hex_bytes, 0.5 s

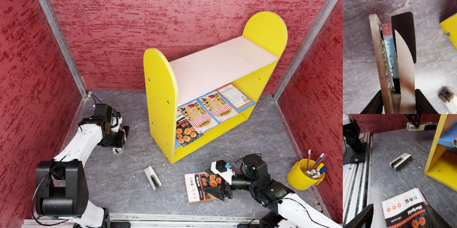R 152 743 290, -88 42 21, 26 7 96, 69. L -221 766 468, 13 94 32, 99 -9 -11, 39. Camera 871, 1 77 64, 100 -2 0

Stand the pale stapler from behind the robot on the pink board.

87477D80288692B39929652D97369F517797B4FFFF
